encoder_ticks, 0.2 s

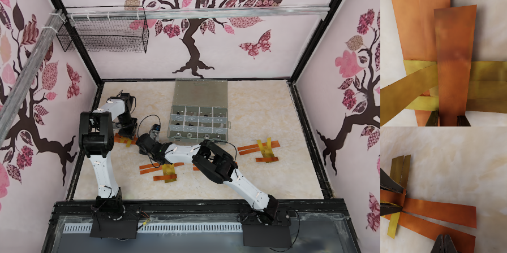R joints 64 142 101 -4 18 62, 317 226 15, 57 47 -67, 8 -85 -53, 0. L joints 0 119 83 -58 1 -84, 363 306 21, -9 -1 -100, 99 -10 -9, 16. Camera -180 -25 995, 53 3 -85, 3 -100 -2
2778,3667,3198,2004,2247,2756,0,2054,3399,2991,1384,2062,1098,16

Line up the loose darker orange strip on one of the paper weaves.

2777,3673,3198,1981,2248,2761,0,2064,3382,2976,1431,2060,1118,10
